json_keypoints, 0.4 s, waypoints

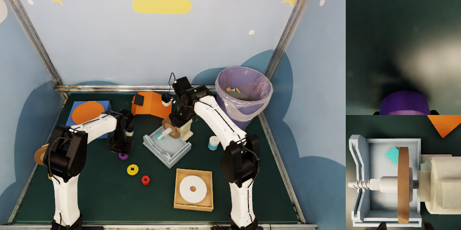R 410 -74 190, 26 27 -93, 71 -70 -1, 31. L 346 178 22, -7 0 -100, -26 -96 2, 43. Camera -133 -43 882, 64 -2 -76, 0 -100 2
{"right": {"points": [378.6, -106.7, 301.1, 391.4, -56.1, 190.0, 428.0, -92.0, 189.7]}, "left": {"points": [354.6, 177.2, 141.5, 338.1, 147.2, 22.3, 354.7, 208.0, 21.3]}}

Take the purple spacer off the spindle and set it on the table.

{"right": {"points": [387.7, -94.6, 265.1, 400.4, -44.4, 154.0, 436.6, -79.9, 153.6]}, "left": {"points": [354.5, 177.3, 144.4, 336.1, 137.9, 25.5, 357.3, 215.8, 23.9]}}
